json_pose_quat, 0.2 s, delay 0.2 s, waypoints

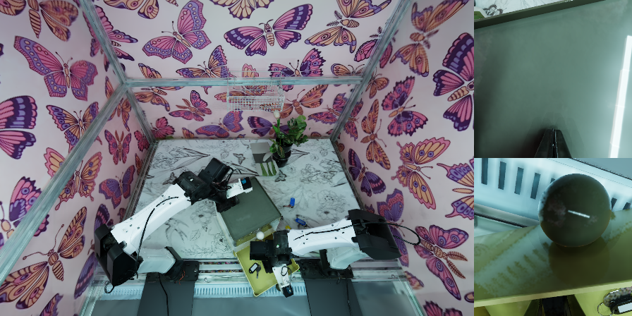R 12 -94 28, -4 -2 -100, -28 96 -1, 21. L 193 50 223, 13 -57 -81, -98 -22 0, 0. Camera -153 47 902, 64 0 -77, -1 -100 -1
{"right": {"position": [0.012, -0.094, 0.028], "rotation": [0.020, 0.139, -0.990, 0.006], "gripper": 0.021}, "left": {"position": [0.193, 0.050, 0.223], "rotation": [0.192, 0.742, -0.596, 0.241], "gripper": 0.000}}

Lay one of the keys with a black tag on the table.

{"right": {"position": [0.010, -0.095, 0.035], "rotation": [0.022, 0.140, -0.990, 0.009], "gripper": 0.017}, "left": {"position": [0.194, 0.050, 0.219], "rotation": [0.189, 0.743, -0.598, 0.233]}}
